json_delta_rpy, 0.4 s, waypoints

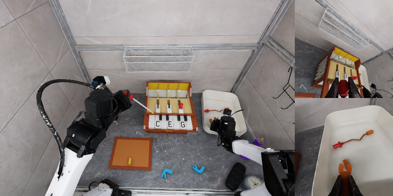R 432 -286 108, 86 -13 -49, -21 -97 -13, 13. L 292 222 468, 94 -20 -26, 0 -79 61, 17. Camera -102 92 877, 67 7 -73, 8 -100 -2

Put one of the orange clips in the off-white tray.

{"right": {"position": {"x": 64.4, "y": -58.4, "z": -16.3}, "rotation": {"roll": -5.8, "pitch": 11.9, "yaw": -3.5}, "grip": 0.00}, "left": {"position": {"x": -0.2, "y": 0.0, "z": 0.2}, "grip": 0.00}}
